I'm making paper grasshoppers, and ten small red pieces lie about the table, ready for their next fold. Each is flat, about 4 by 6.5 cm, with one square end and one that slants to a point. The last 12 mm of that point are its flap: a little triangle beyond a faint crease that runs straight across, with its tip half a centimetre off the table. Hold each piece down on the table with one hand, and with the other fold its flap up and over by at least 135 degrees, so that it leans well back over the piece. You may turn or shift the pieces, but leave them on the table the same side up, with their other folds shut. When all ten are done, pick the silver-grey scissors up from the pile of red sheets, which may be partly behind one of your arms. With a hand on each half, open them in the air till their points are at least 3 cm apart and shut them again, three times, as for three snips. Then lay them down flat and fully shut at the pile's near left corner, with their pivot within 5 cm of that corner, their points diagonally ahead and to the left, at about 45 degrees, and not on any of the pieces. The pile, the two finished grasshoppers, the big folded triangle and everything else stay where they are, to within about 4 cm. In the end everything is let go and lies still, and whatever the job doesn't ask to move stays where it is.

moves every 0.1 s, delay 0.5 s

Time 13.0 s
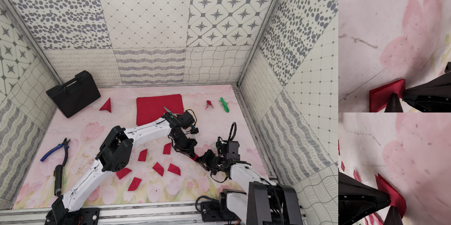C552 R533695333439567542556574463000 L530697336553577464566436461000

R497491497497500502500 L497493503501498503500
R498490499498501502500 L498491503501498502500
R498490501 L500489504
R498491500498501502500 L499491503501498501500
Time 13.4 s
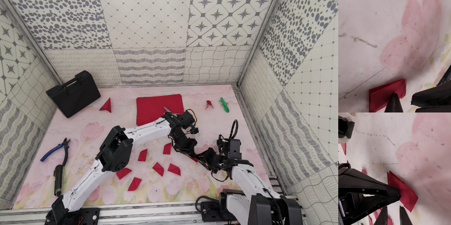C552 R533690333439566544556575464015 L530697336553577464566436461000

R498491500 L500490503501498500500
R499490501 L500490503
R499491501 L500489503
R499493501 L501490503
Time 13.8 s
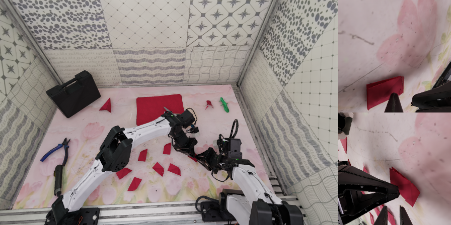C552 R533689332439567543556575464015 L530695336552577464567436461000

R499494501 L500492503
R499495501 L499495502
R499494502 L499495502
R499494502 L500495503
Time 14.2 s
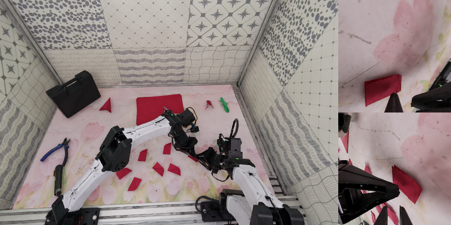C552 R532687332439567543556575463015 L530694337552577464567436461000

R499495502 L500495503
R499497501 L500495503
L500496502
L500496502
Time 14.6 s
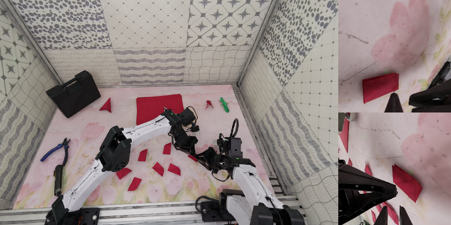C552 R532687331439567542555574463015 L530693337553577464566436461000

L500496502
L500496501
L500496501
L500496501
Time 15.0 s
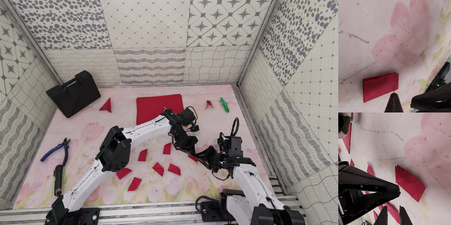C552 R532686332439567542555575462015 L530692337552577464567437462000

L500496501
L500498500
hold
hold
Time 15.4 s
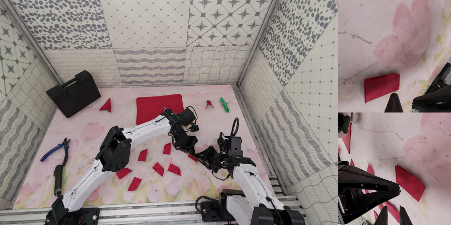C552 R532686332439567542554575462015 L530693337552578465568437462000

L500502500
L500502500
L500502500
L500502500
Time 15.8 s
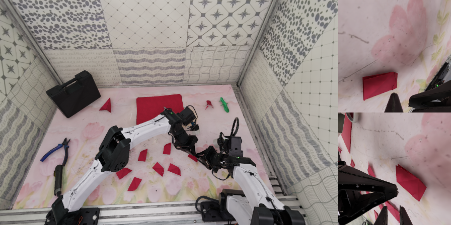C552 R532686332438566542554575462015 L530691337553578465567437462000

L500502500
L500502500
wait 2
R493498492500497499500 L490498495
R487495484499493498500 L481494490500499500500
R480495475498490497500 L470489484500498499500
R480497470496490495500 L469480485503497496500
R484502471495492495500 L476479490504497495500
R486508472494493494500 L477486491504496495500
R487513473494494493500 L476497490503496496500
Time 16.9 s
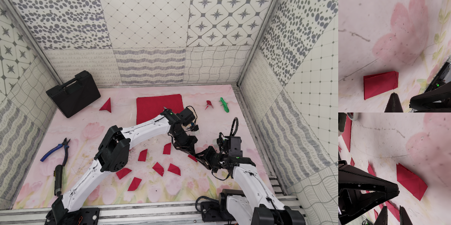C552 R532686332438566542555575462015 L530692337553578465567437462000

R488515474494494493500 L472504488502496498500
R492518478495496494500 L476504491502496498500
R496521483495499494500 L483501496503496497500
R499521486495500494500 L488500500502496497500
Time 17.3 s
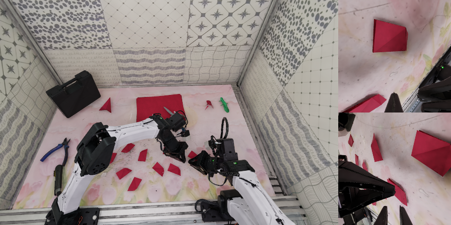C552 R523682323433567532562574474015 L517688327552578464569437463000

R500520494497502496500 L494503504502497498500
R502519501499504497500 L499506507501498499500
R503521504499504497500 L501508506
R502519504500504497500 L500510505
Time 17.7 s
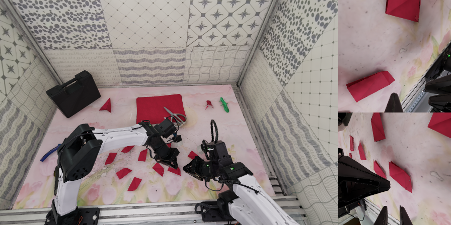C552 R517683315432570522567572481015 L508689320553578466569437464000

R502514504501503498500 L499510504
R501513504501503499500 L498513504
R501514504501503499500 L498514503
R501515503500503498500 L497516503
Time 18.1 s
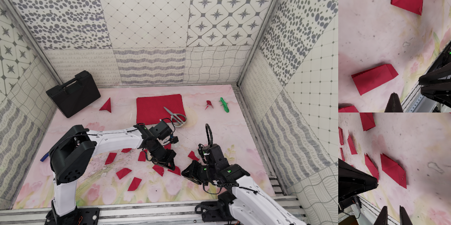C552 R515687312433572519569569480015 L506689319555577468568436464000

R502514502500503498500 L497516503
R503511503501503498500 L497516503499498502500
R504510503501503498500 L497515503499498502500
R504509501500503498500 L496515503499498503500
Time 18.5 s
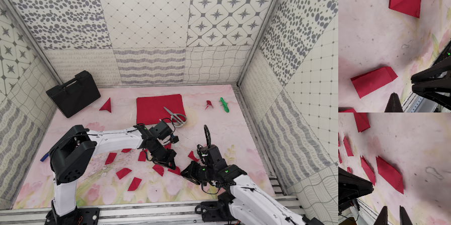C552 R515689313433572519569569480015 L506689320556577469567436463000

R505509500500503498500 L497513503498498503500
R505509499500502498500 L498512503498498503500
R505509499500502498500 L498511503498499502500
R504507500 L498508502
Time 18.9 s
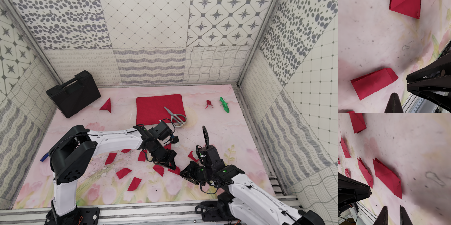C552 R514691313433572519569569479015 L506690320557576469567436463000

R503503501 L499503501
R502501502
hold
hold
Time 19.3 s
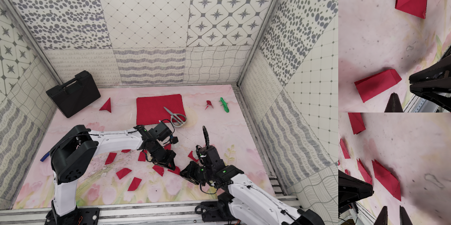C552 R514692313434572519569569479015 L506692320556577469568436464000

hold
R499504500500502499500 L501501502
R498508500499504499500 L500502505500500500500
R497508502499504499500 L500503504
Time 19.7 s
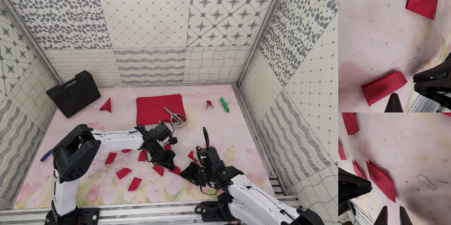C552 R515694313435573520570568479015 L505694320555577469569437465000

R495505503499503500500 L501503504
R494501506 L502502503
R494501505 L503502502
R494500504 L503502502
R495500503 L502503502
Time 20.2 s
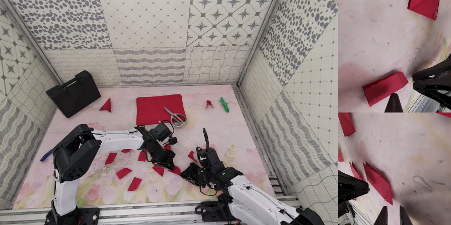C552 R515695313436574521570567477015 L505695321555577469570437466000

R496500502 L502504502
R498499501 L501505501
R497497501500500499500 L492517499500500505500
R497495501 L483529497500499510500
